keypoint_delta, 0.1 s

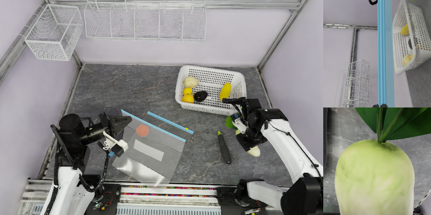R 372 732 272, 25 97 1, 89 -24 39, 49. L -124 579 308, 88 8 47, -4 99 -9, 3. Camera 845, 0 85 53, 100 0 0

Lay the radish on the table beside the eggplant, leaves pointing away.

R505518491512499527506494506 L500500500500495500500504500
